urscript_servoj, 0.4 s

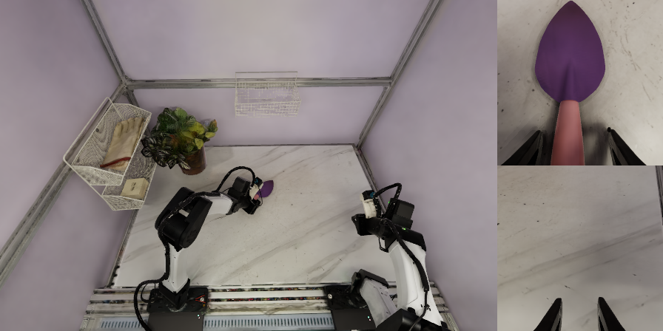R joints -26 48 33 -39 -18 -23, 236 -353 131, 63 6 -77, 8 -100 -1, 32. L joints -32 114 59 3 8 9, 385 37 16, 45 -45 -78, -69 -72 1, 60. Camera -117 63 888, 63 -1 -77, -2 -100 0
servoj([-0.4556, 0.8355, 0.5801, -0.6885, -0.3207, -0.4060]) # right
rq_move(167) # right
servoj([-0.5599, 1.9882, 1.0315, 0.0556, 0.1397, 0.1639]) # left
rq_move(89) # left

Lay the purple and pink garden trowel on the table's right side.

rq_move(166) # right
servoj([-0.5583, 1.9925, 1.0348, 0.0562, 0.1285, 0.1638]) # left
